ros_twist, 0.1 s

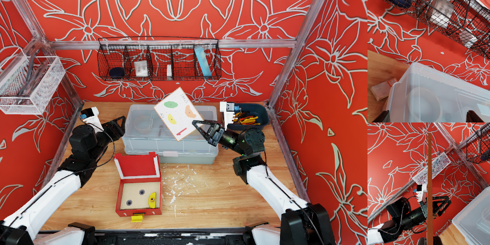R 304 -95 359, 40 89 23, 75 -17 -64, 4. L 387 216 271, 95 -24 -18, -11 -84 53, 72. Camera -132 -56 877, 64 1 -76, 0 -100 -1

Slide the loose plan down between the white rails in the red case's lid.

right_twist: {linear: {x: 0.001, y: -0.008, z: 0.006}, angular: {x: 0.41, y: 0.19, z: -0.11}}
right_gripper: {position: 0.000}
left_twist: {linear: {x: -0.067, y: -0.122, z: 0.062}, angular: {x: -0.31, y: -0.12, z: -0.21}}
left_gripper: {position: 0.065}
